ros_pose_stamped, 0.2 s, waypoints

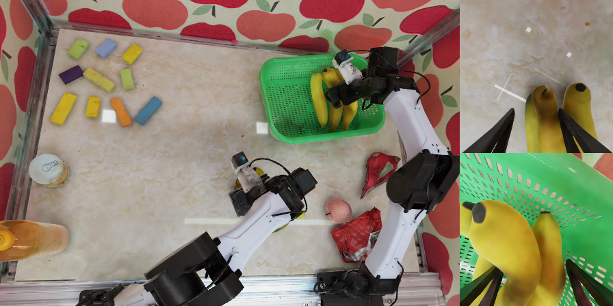R 577 -331 53, 43 3 -90, 46 -87 19, 88. L 257 -1 52, 28 13 -95, 44 -90 1, 65. Camera 149 194 849, 26 -19 -95, -5 -98 19
right_pose: {position: {x: 0.5768, y: -0.3310, z: 0.0533}, orientation: {x: 0.942, y: 0.251, z: 0.216, w: 0.042}}
right_gripper: {position: 0.0882}
left_pose: {position: {x: 0.2571, y: -0.0010, z: 0.0516}, orientation: {x: -0.962, y: -0.225, z: -0.153, w: 0.032}}
left_gripper: {position: 0.0653}

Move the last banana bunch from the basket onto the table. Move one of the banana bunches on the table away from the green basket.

right_pose: {position: {x: 0.5769, y: -0.3310, z: 0.0537}, orientation: {x: 0.942, y: 0.252, z: 0.217, w: 0.042}}
right_gripper: {position: 0.0892}
left_pose: {position: {x: 0.2620, y: -0.0114, z: 0.0429}, orientation: {x: -0.961, y: -0.229, z: -0.158, w: 0.007}}
left_gripper: {position: 0.0652}
